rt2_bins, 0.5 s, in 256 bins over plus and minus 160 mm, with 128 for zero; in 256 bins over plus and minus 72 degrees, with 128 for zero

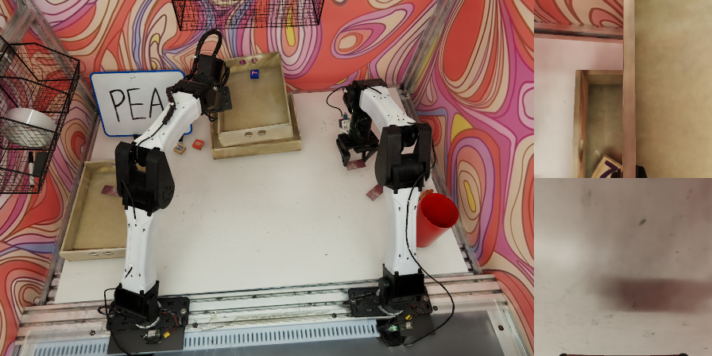R 406 -284 45, -24 -4 -97, 18 -98 0, 58. L 580 125 144, 64 -5 -77, 4 -99 10, 6. Camera -136 -4 870, 51 -1 -86, -5 -100 -2

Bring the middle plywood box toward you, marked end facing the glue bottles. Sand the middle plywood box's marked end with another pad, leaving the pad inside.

0 117 121 180 137 114 78 211 90 117 123 135 129 84 255
